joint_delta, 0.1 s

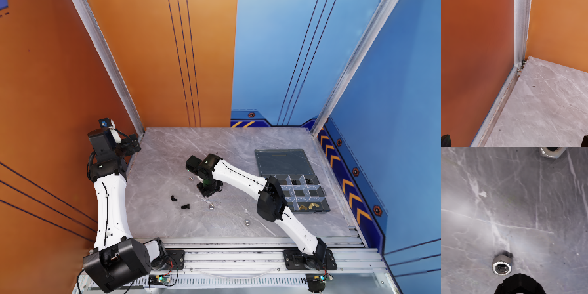R joints 58 142 136 -81 1 21, 264 105 80, 5 3 -100, 59 -81 0, 23. L joints 23 70 72 -27 1 1, 358 455 338, 84 34 -43, 38 -93 -1, 95. Camera -123 56 875, 65 0 -76, 0 -100 0

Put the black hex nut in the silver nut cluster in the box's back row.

R456390376519492502477
